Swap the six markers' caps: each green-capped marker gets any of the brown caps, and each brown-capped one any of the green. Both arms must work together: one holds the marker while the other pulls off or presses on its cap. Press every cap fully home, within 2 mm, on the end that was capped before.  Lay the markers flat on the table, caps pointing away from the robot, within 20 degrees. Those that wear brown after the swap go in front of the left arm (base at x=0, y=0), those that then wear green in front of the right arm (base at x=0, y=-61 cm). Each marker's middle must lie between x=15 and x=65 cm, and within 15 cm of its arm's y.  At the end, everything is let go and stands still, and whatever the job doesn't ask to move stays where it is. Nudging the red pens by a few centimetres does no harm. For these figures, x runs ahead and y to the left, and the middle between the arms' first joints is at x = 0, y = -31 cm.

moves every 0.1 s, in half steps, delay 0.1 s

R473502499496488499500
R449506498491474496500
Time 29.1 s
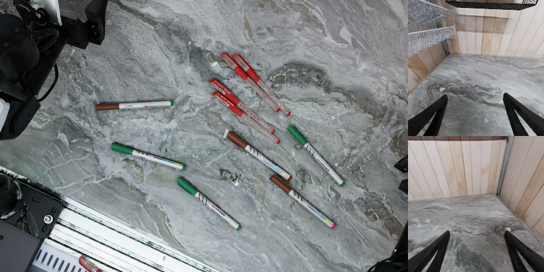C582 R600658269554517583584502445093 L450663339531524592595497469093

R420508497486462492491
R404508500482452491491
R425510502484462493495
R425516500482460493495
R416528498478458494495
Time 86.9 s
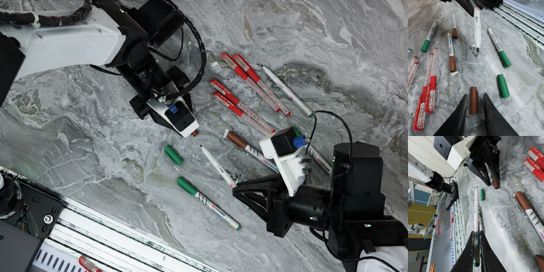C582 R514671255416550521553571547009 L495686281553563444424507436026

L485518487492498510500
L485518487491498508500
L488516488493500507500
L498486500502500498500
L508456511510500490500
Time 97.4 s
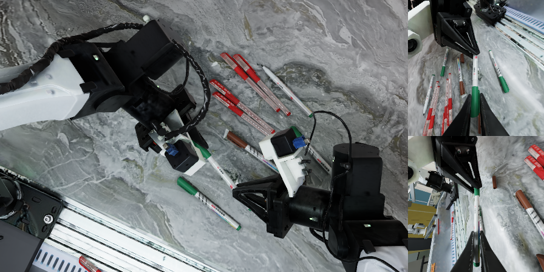C582 R514671254416550520553571546009 L501671270563563455427528437013

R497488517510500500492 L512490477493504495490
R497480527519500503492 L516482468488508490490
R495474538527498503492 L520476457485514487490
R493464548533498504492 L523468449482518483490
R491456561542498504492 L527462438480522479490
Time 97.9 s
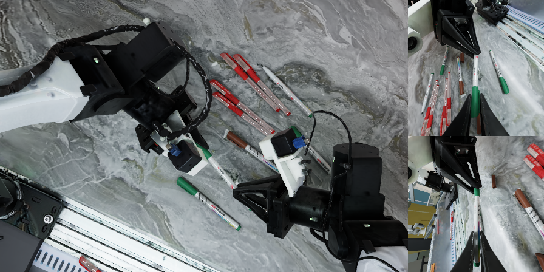C582 R514671254416551520554571546009 L501671270563563455428526436013

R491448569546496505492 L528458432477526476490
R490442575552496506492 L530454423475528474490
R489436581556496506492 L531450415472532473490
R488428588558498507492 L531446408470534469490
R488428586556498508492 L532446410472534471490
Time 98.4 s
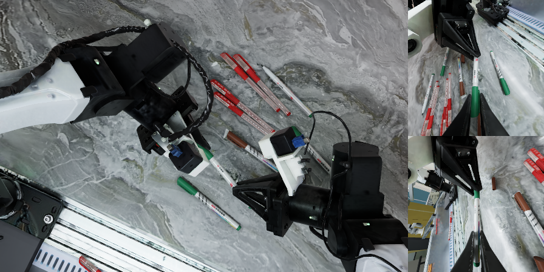C582 R514672255416550521553569549009 L502671269564563456429527435013

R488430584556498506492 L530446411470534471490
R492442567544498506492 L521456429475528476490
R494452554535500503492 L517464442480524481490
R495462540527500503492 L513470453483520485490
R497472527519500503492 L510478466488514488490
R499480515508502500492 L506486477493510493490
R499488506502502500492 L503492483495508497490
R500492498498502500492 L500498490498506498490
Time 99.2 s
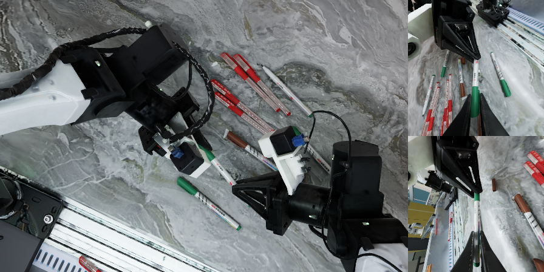C582 R514671255416549521553569549009 L503671269564562455429527435013

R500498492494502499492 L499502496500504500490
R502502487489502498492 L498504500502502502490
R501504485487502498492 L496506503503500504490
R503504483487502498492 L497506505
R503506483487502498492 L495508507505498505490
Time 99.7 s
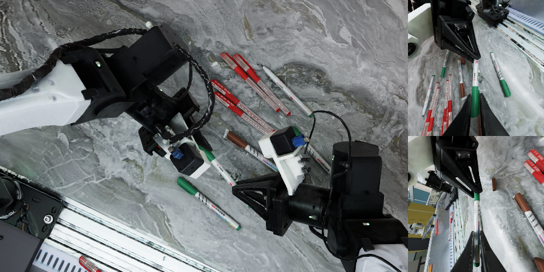C582 R514671255416549521553570548009 L503671269564562455428527436013

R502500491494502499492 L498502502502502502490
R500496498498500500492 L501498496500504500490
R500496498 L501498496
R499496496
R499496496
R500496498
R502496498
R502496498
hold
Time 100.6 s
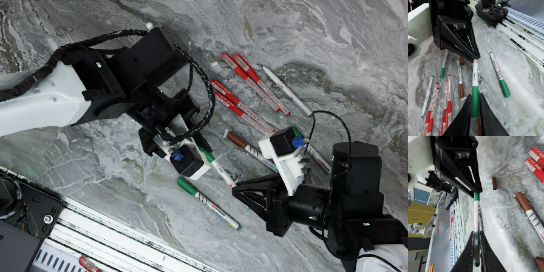C582 R514671255415549520553571548009 L503671268563563455428527437013

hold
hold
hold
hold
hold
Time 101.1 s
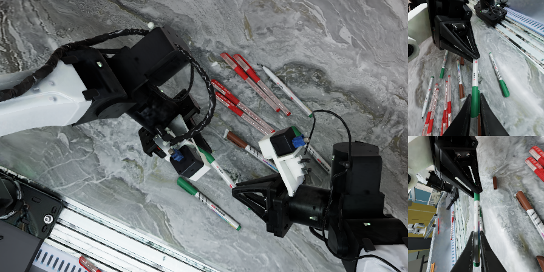C582 R514671254415550520553571547009 L503671268563563454427527437013

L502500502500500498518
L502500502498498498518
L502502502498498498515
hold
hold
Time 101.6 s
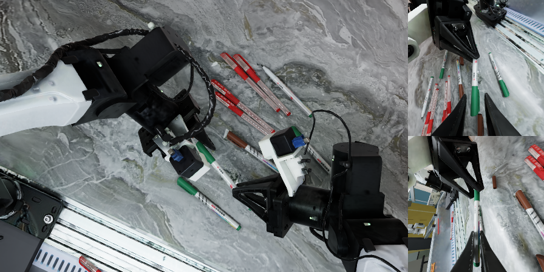C582 R514671254416550520553571547009 L502671268563563454427527437029

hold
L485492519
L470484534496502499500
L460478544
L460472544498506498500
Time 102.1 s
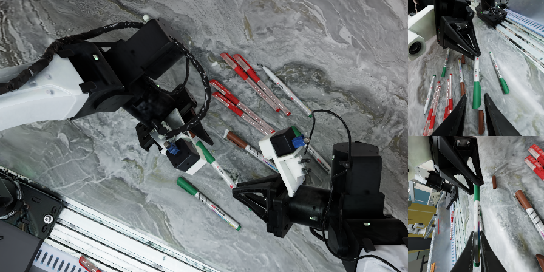C582 R514671254416550520553571547009 L500669273565561455429528436029

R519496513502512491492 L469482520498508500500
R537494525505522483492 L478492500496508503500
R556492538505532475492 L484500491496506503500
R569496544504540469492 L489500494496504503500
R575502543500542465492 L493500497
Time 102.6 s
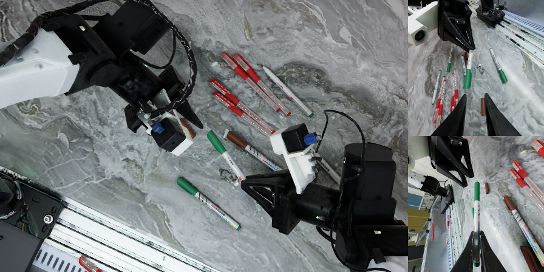C582 R520668259424556532564563543009 L497667276564561453427529438029

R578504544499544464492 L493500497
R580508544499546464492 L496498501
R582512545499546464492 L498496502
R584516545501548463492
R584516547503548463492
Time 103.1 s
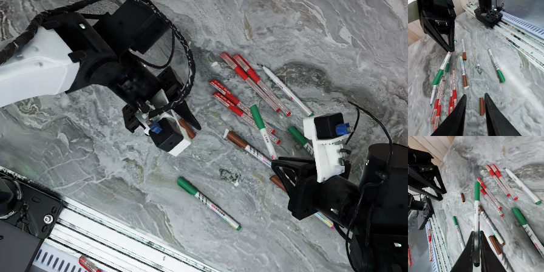C582 R533669267447569549585547525009 L497667276563561452426527438029

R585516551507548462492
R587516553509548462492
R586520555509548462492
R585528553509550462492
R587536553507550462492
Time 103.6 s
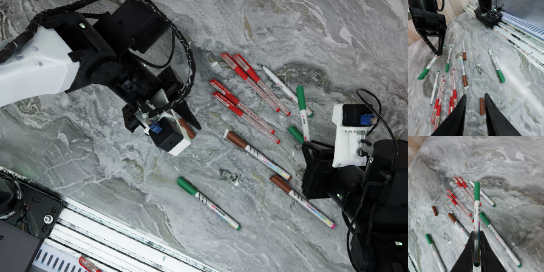C582 R546671274475575561596529504009 L497667275563561452426527438029

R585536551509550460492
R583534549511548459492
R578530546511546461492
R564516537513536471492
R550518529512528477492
